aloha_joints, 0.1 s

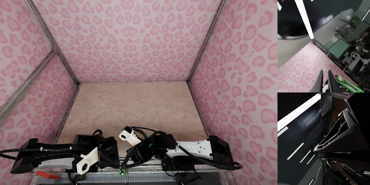R joints 78 63 33 78 -44 109, -56 -16 422, -58 62 53, -10 59 -80, 1. L joints -78 64 36 79 42 20, -54 13 447, -56 -59 58, -71 -2 -70, 10. Camera -118 -65 885, 64 0 -77, -1 -100 -1
[-1.366, 1.114, 0.633, 1.376, 0.738, 0.354, 0.11, 1.354, 1.092, 0.572, 1.360, -0.769, 1.896, 0.02]

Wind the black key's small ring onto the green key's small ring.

[-1.364, 1.112, 0.627, 1.379, 0.755, 0.350, 0.12, 1.353, 1.096, 0.581, 1.380, -0.754, 1.901, 0.00]
